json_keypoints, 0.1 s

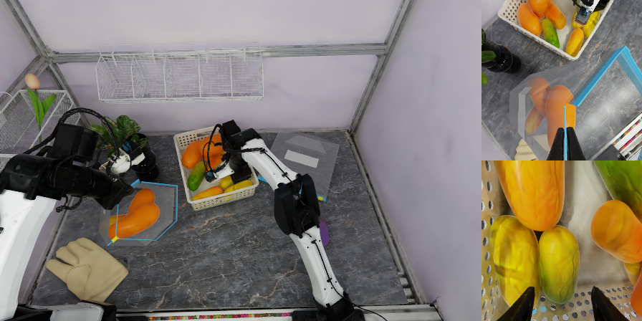R 469 -46 79, 23 16 -96, 86 42 28, 60. L 259 214 306, 41 -28 -87, -66 -74 -8, 1. Camera -121 -60 875, 63 -1 -77, -3 -100 -1
{"right": {"points": [440.5, -65.4, 194.0, 434.2, -63.2, 67.7, 503.1, -29.7, 90.0]}, "left": {"points": [210.0, 246.9, 410.0, 252.2, 205.6, 305.0, 266.5, 221.5, 306.6]}}

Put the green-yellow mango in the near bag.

{"right": {"points": [445.4, -63.7, 183.1, 445.8, -63.6, 56.6, 514.1, -31.6, 81.9]}, "left": {"points": [210.0, 246.8, 409.7, 252.8, 206.1, 304.8, 266.1, 221.0, 306.3]}}
